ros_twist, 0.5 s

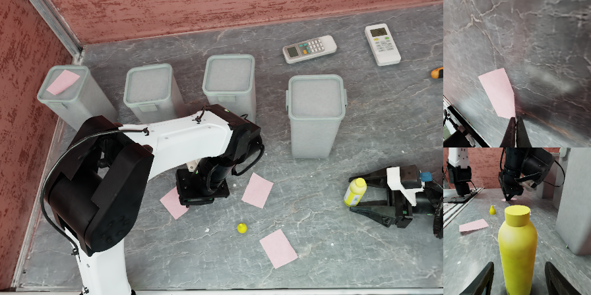R 248 -139 36, 9 99 -8, 100 -9 -1, 56. L 229 203 19, -20 50 -84, 27 -80 -54, 1. Camera 8 4 697, 46 18 -87, 8 -98 -16

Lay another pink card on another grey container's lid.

right_twist: {linear: {x: 0.000, y: 0.000, z: 0.000}, angular: {x: 0.00, y: 0.00, z: 0.00}}
right_gripper: {position: 0.056}
left_twist: {linear: {x: -0.018, y: -0.015, z: 0.080}, angular: {x: -0.11, y: -0.01, z: -0.27}}
left_gripper: {position: 0.000}
